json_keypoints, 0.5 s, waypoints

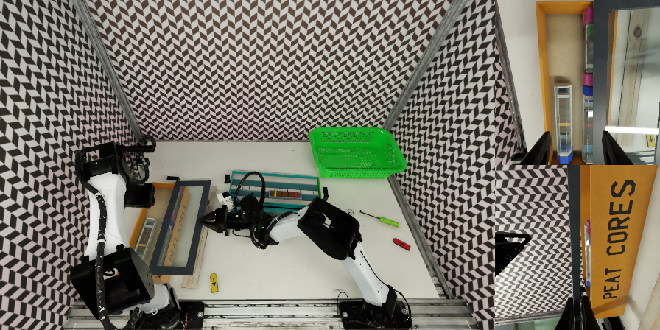R 263 226 111, 6 99 -11, -6 -11 -99, 5. L 274 391 215, 26 -1 -97, -7 -100 0, 44. Camera -129 80 883, 63 -1 -77, -1 -100 1
{"right": {"points": [255.6, 106.4, 124.3, 263.5, 226.8, 123.6, 262.0, 224.2, 98.7]}, "left": {"points": [242.7, 393.1, 331.0, 271.7, 359.2, 215.1, 276.5, 423.4, 215.4]}}

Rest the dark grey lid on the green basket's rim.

{"right": {"points": [289.5, 23.2, 176.0, 299.8, 142.8, 184.6, 299.7, 142.6, 164.7]}, "left": {"points": [242.7, 392.9, 331.0, 271.7, 359.1, 215.0, 276.5, 423.5, 215.4]}}
